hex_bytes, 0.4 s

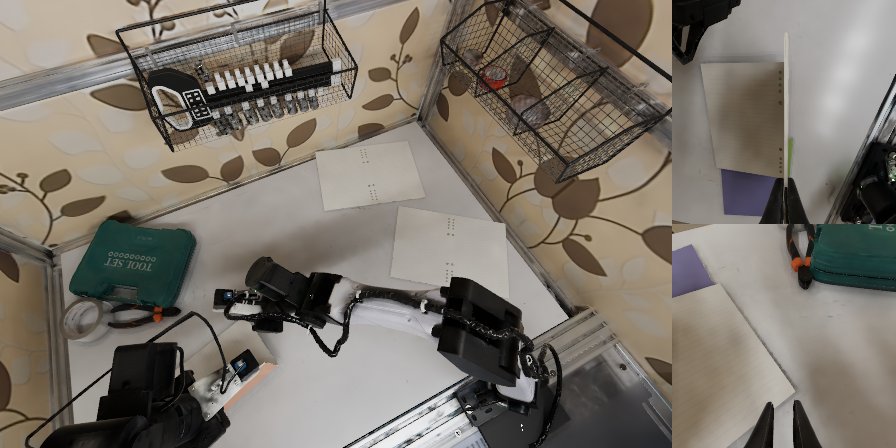R -191 686 124, -74 67 -7, -6 3 100, 13. L -191 584 -39, 14 98 10, 65 -1 -76, 2. Camera 766, 1 90 44, 100 -1 0

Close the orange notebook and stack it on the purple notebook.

9936E6A50887832794E0252B7BF77681180D789FFF
